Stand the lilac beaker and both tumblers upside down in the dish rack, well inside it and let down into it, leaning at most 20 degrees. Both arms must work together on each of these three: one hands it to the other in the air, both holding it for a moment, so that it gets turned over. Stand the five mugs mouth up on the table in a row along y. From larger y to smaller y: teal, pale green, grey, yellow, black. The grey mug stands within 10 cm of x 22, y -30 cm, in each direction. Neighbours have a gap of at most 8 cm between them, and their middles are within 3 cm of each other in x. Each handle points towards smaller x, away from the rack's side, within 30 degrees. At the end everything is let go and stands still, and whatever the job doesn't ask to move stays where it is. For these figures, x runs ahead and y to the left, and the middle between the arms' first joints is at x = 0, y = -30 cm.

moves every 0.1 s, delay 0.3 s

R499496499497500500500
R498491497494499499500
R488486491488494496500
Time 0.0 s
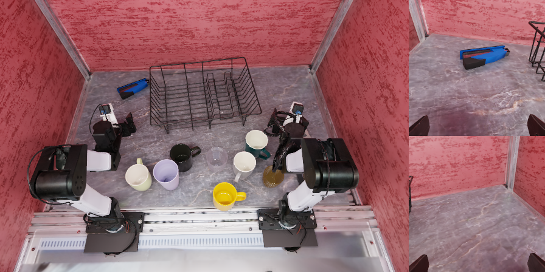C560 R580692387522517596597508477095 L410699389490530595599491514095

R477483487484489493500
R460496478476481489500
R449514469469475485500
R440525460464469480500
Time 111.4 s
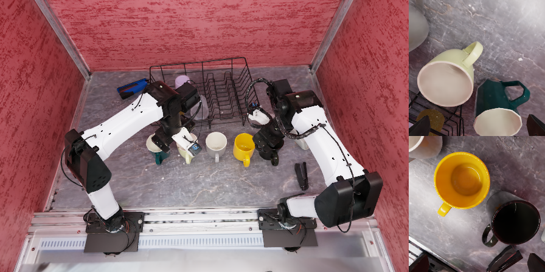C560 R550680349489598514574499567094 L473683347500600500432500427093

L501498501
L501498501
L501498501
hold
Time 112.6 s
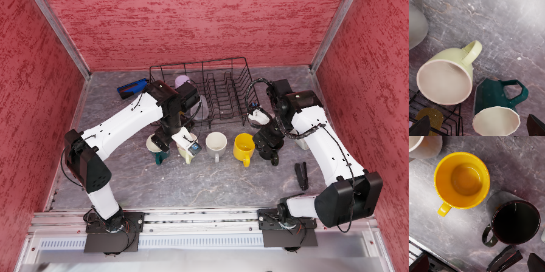C560 R550680349489598514574499567094 L473683347499600501432500426093

hold
hold
hold
hold
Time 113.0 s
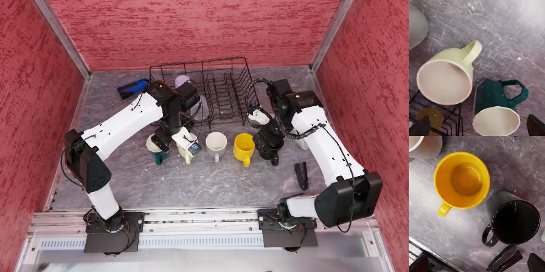C560 R550680349489598514574499567094 L473683347499600501432500426093

hold
hold
hold
hold
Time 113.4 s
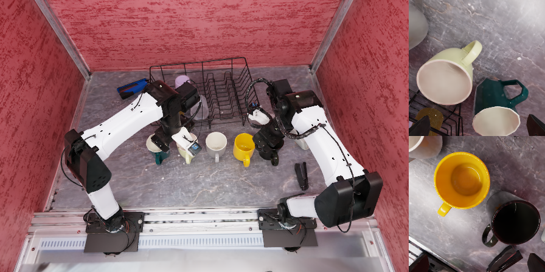C560 R550680349489598514574499567094 L473683347499600501432500426093

done
